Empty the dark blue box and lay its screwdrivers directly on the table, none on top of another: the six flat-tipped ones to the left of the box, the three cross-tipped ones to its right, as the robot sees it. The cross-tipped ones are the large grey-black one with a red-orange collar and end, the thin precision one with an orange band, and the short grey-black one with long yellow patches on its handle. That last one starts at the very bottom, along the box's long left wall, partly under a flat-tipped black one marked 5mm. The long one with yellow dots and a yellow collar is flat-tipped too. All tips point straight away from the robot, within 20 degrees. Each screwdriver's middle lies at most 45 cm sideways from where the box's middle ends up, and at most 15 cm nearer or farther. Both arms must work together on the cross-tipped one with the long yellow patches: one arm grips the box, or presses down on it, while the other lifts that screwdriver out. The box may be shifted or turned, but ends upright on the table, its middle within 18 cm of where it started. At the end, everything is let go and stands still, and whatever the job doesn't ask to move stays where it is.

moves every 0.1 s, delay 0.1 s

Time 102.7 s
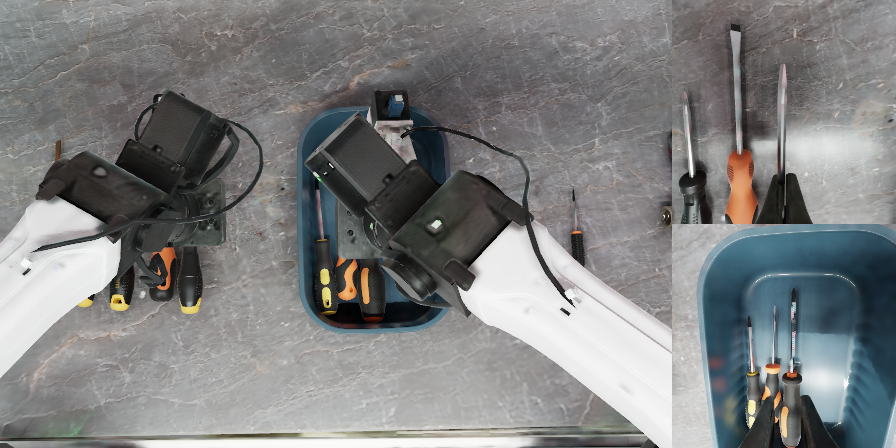C581 R514672283486596524599513505019 L464685284500599516600499503004

R502505498498501498500 L511505514501501498497
R502505498498501497500 L512500515502501498497
R502505498498501497500 L512495516504501497497
R502505498 L512493517504501497497
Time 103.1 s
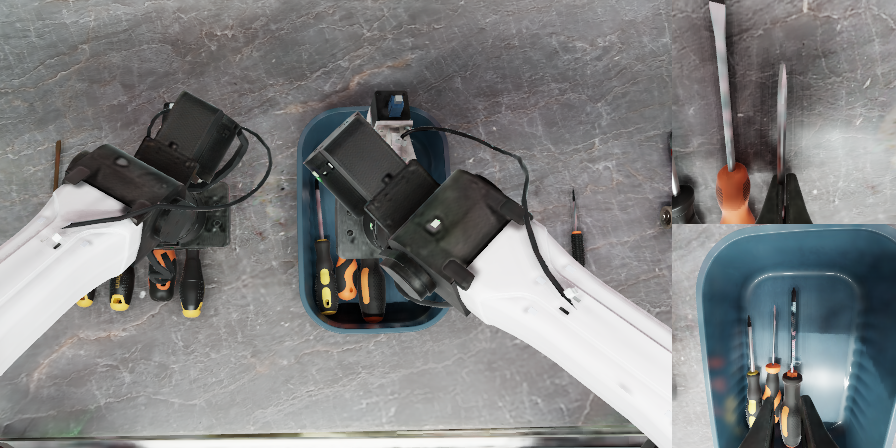C581 R514673283486596523599513505019 L464691284497599510600502502004

R503504498 L512494515504501497497
R502502500 L511496515503501497497
L511497514502501497497
L511495515503501497497
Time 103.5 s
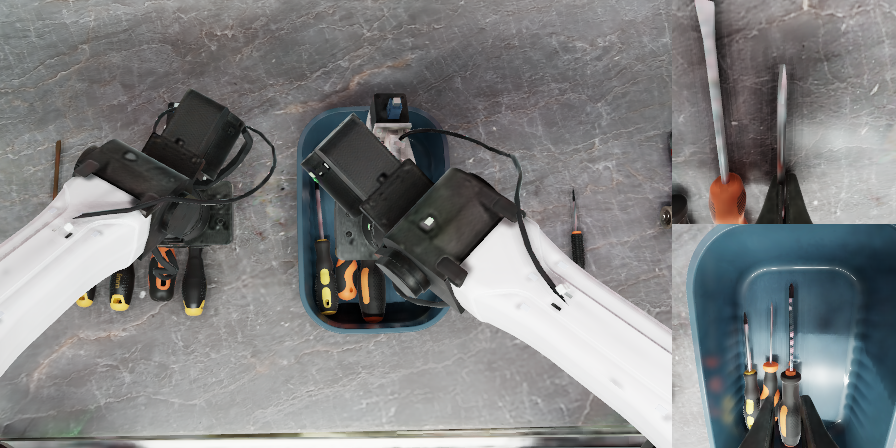C581 R514674282488597522599512504019 L464693284497600508600503502004

L511495514503501497497
L511495514504501496497
L511494514505501496497
L511494514505501496497
